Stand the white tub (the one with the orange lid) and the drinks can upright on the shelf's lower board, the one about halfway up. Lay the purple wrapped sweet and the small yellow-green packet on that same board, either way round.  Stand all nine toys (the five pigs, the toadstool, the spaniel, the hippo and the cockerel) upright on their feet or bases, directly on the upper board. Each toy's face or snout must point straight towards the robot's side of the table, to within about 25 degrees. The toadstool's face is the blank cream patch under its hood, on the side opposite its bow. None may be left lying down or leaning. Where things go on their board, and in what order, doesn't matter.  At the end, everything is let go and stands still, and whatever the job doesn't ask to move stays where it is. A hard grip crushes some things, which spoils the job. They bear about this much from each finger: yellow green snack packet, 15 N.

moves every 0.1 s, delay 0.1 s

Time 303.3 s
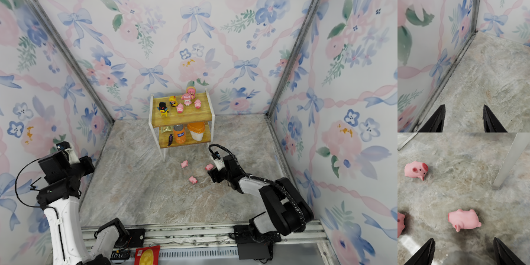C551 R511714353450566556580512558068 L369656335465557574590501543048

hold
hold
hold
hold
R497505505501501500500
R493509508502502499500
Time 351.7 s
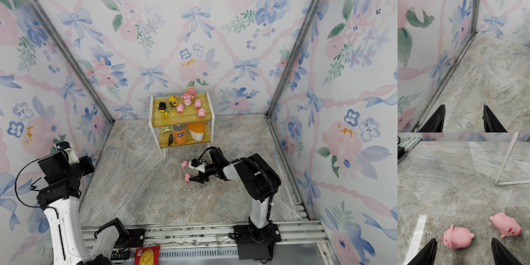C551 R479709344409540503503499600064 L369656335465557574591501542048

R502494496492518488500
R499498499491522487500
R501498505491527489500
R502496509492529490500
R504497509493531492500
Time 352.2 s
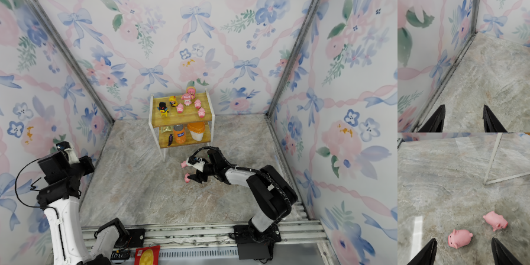C551 R479702343415549519523502597064 L369656335465557574591501542048

R504497509493532493500
R506498508494532494500
R507499507494533495500
R508500505496533495500
R508500503497534496500
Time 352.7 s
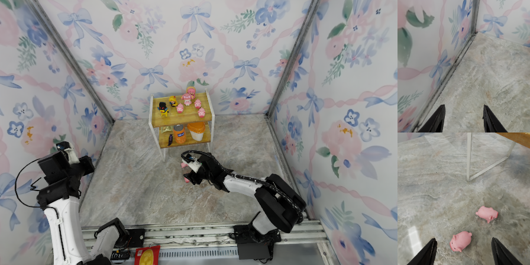C551 R477699343428556542553505585064 L369656335465557574591501542048

R509500501498534496500
R510500500499534497500
R511501502501535497500
R510501503503535498500
R507504505505535499500
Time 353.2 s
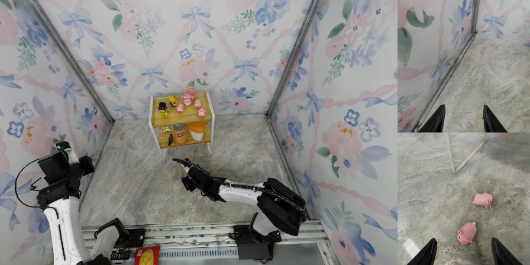C551 R476701339448561560578504563064 L369656335465557574591501542048

R506509506506535499500
R505515505508535499500
R505516504510534500500
R504515504512531502500
R505511504514527502500
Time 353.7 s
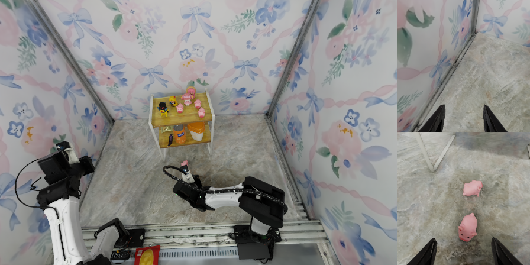C551 R475707337470560575593501536064 L369656335465557574591501542048

R505507504514523502500
R504501505512518502500
R502499504511515502500
R503499503510512501500
R502502502509510500500
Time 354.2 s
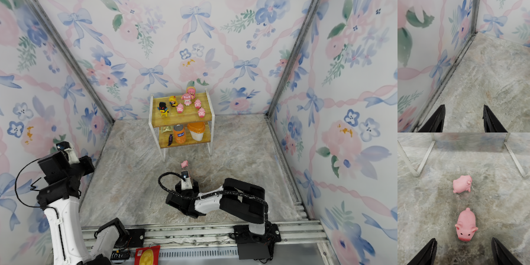C551 R475713336487551585599502513064 L369656335465557574591501542048

R503504501509509499500
R501504501509509499500
R500503500509508499500
R500500501508507499500
R502498502507505498500
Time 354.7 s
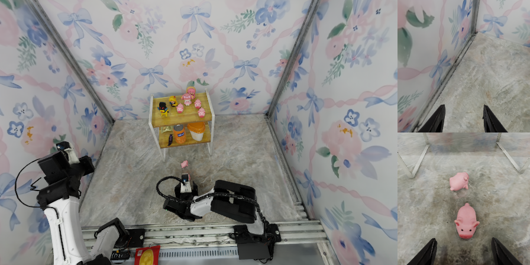C551 R475717335493546589600504506064 L369656335465557574591501542048

R503496503506504497500
R503496503505503497500
R502497502505503496500
R502497502505503496500
R502498502504502497500
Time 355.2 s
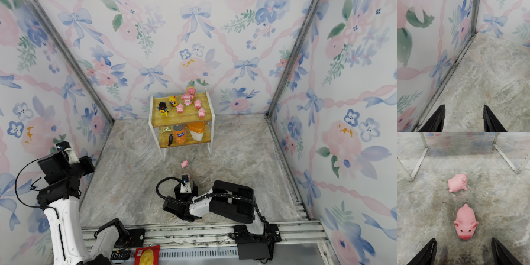C551 R475716335495543590600504504064 L369656335465557574591501542048

R503499501502502497500
R502499501
R501501500
hold
hold
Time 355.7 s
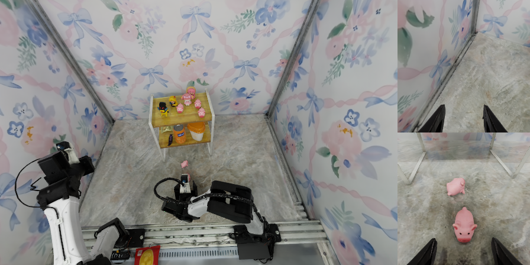C551 R475716336498541591600501502064 L369656335465557574591501542048

hold
hold
hold
R500503508500500500495
R500506514500501500495
R500506515500501501494
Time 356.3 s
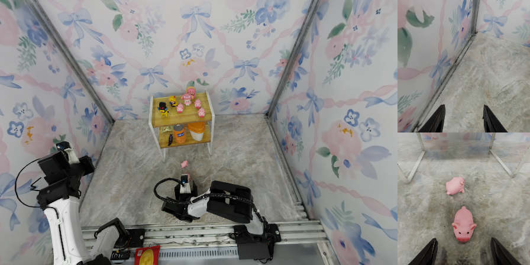C551 R475716336498541591600501502061 L369656335465557574591501542048

R500506517500501501494
R498504516500500502495
R497504514
R496504513
R496504512
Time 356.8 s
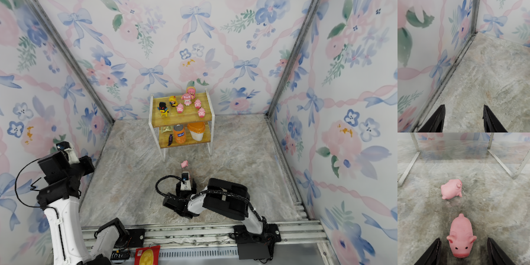C551 R476718341500539592600501499054 L369656335465557574591501542048

R497504512
R497505512
R497504509
R496503506
R496502504
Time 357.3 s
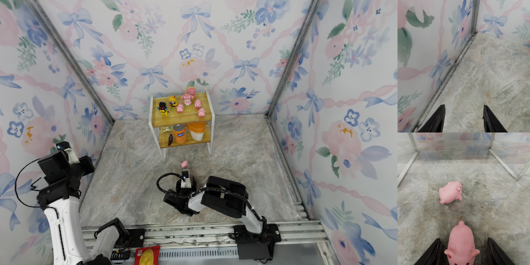C551 R476720344500539592600501499054 L369656335465557574591501542048

R497501504
R497501504
R498501503
R498501503
R499501502
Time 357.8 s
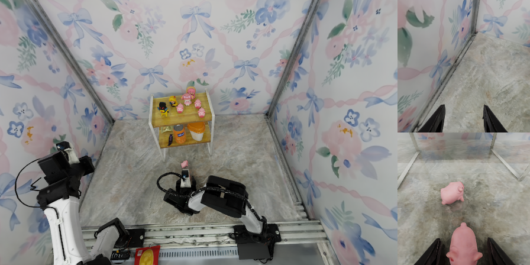C551 R475720345499540592600502500054 L369656335465557574591501542048

hold
hold
hold
hold
hold
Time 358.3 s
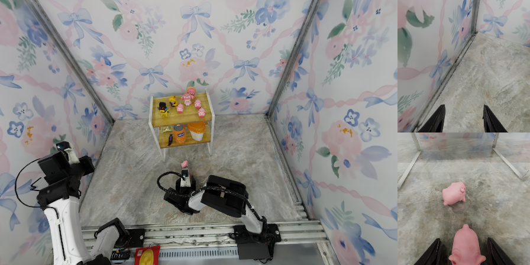C551 R474720345498541591600502501054 L369656335465557574591501542048

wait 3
R501500499500500499495
R501501499500500499495
R501501499500500499494
R501501499500500499494
R501501499500500499494
R501500499500500499494
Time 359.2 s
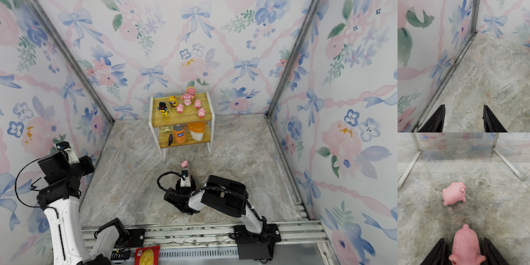C551 R474720345498541591600502501044 L369656335465557574591501542048

R502501500500500499494
R502501500500501499494
R501500500500500499494
R501500500500500500494
R500499500500500500494
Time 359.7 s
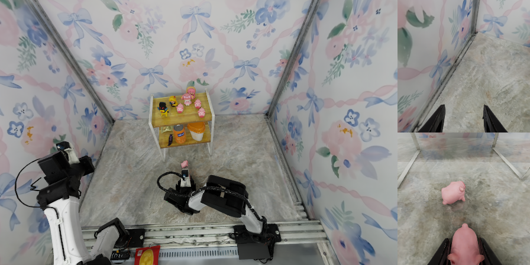C551 R475720345498541591600502501033 L369656335465557574591501542048

R500499500500500500494
R500499500500500500494
R500499500500501500494
R500499500500500500495
hold
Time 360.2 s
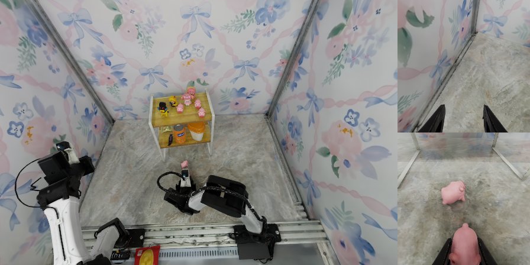C551 R475720345498541591600501501027 L369656335465557574591501542048

R500499501500500500507
hold
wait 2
R498488497
R497477495
R497458501
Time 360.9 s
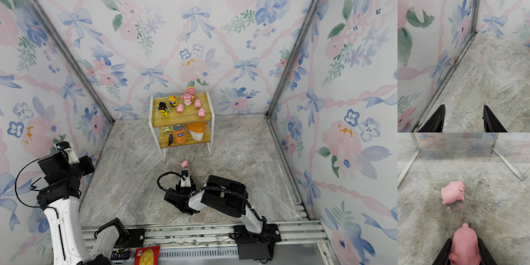C551 R476720345499541591600500501027 L369656335465557574591501542048

R495441508500500504500
R494427514500500506500
R497425517499499505500
R503429518498498502500
R507433516497496500500
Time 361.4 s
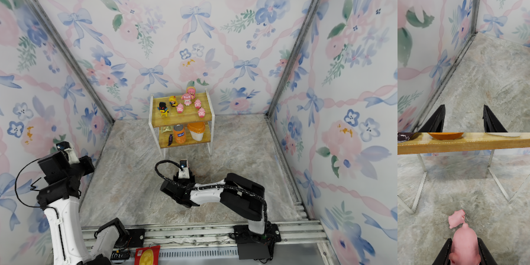C551 R475698349499541591600504500027 L369656335465557574591501542048

R507434514497495499500
R506432514497494500500
R505430514498494501500
R505429513498494502500
R506429512499494502500
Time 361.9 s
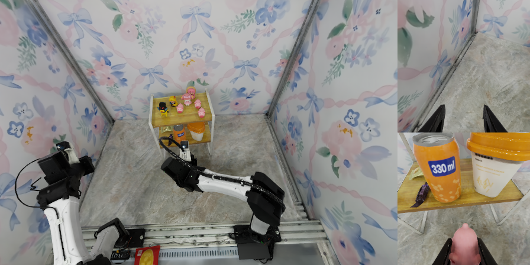C551 R478672356497542591600504502027 L369656335465557574591501542048

R506429512500494503500
R508429512500494503500
R509429513501494503500
R509430518502495502500
R508434522502496501500
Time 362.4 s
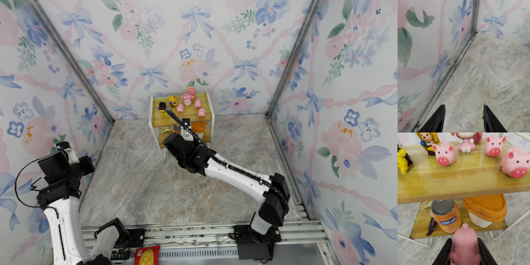C551 R481645364493541591600508504027 L369656335465557574591501542048

R502454530501497499500
R495476536499498496500
R491494534498498494500
R490503532498498494500
R492503527499497497500
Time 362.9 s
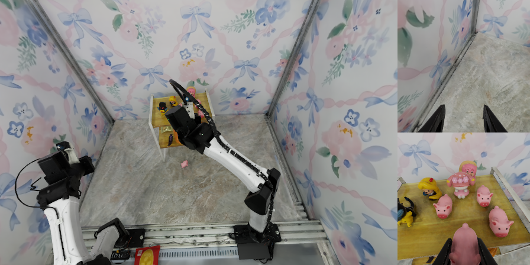C551 R482630378496539592600506502027 L369656335465557574591501542048

R495499523501498499500
R495495517502498501500
R494497511503497502500
R493499508503497503500
R493501507503497504500
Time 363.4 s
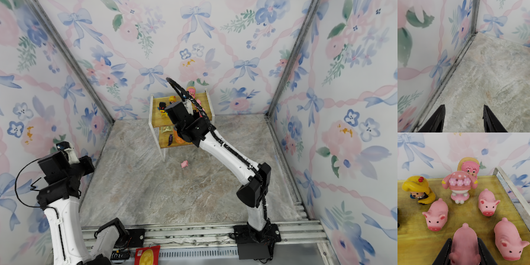C551 R482634384498542591600500502027 L369656335465557574591501542048

R493501506503498505500
R494498505504498505500
R495494504504498505500
R497495502502498504500
R498497500501498502500
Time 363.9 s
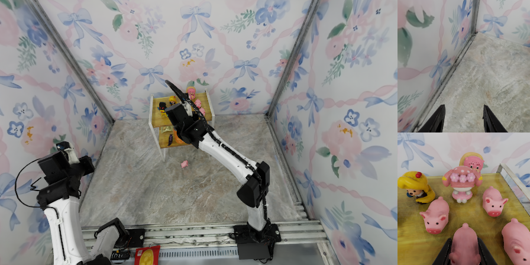C551 R481637386498541591600500502027 L369656335465557574591501542048

R498498500
R499499500500498501500
R499500499
hold
hold
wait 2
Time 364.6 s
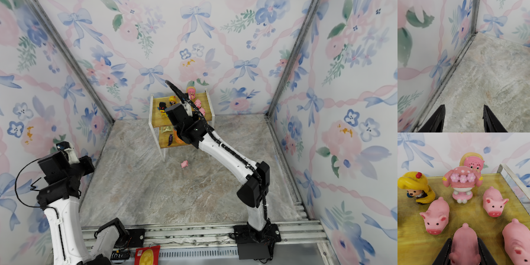C551 R481637386498540591600501502027 L369656335465557574591501542048

R499500499499498501522
R500500499499499501522
R499499499500499501512
R499496500
R499496500
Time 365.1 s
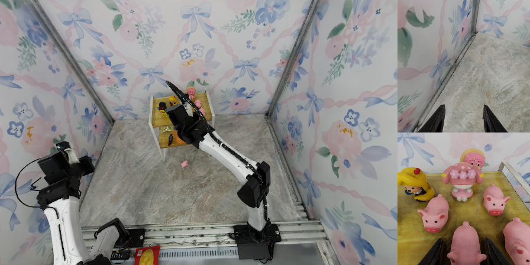C551 R481638386497542591600500503048 L369656335465557574591501542048

R499496500
R499496500
R499496500
R500496500
R500496500
R500496500
R500496500
R500496500
R501496500
R501496500
R501497500
R500497500
